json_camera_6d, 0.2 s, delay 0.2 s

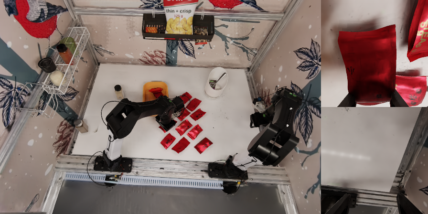R 505 95 891, 0 52 86, 99 -10 6, 61. L 27 117 1010, -1 52 85, 67 64 -38, 42. Camera 974, 0 -51 -86
{"right": {"position": [0.505, 0.095, 0.891], "rotation": [-0.116, -0.850, 0.513, 0.993, -0.097, 0.064], "gripper": 0.061}, "left": {"position": [0.027, 0.117, 1.010], "rotation": [0.744, -0.566, 0.356, 0.668, 0.637, -0.385], "gripper": 0.042}}

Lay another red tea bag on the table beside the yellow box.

{"right": {"position": [0.505, 0.094, 0.891], "rotation": [-0.116, -0.850, 0.514, 0.993, -0.097, 0.064], "gripper": 0.060}, "left": {"position": [0.028, 0.127, 1.032], "rotation": [0.744, -0.565, 0.356, 0.668, 0.638, -0.383], "gripper": 0.054}}
